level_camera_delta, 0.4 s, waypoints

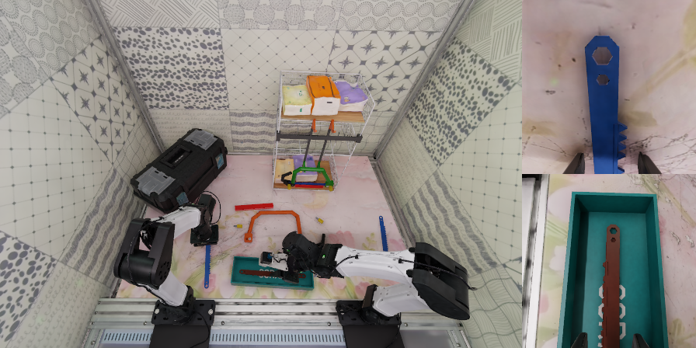R 53 822 238, -63 77 5, 6 -1 100, 33. L -202 880 357, 0 100 1, 99 0 12, 40. Camera 894, 1 78 63, 100 -1 0

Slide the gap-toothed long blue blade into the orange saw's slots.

R502500502500501500501 L499503498499499501495
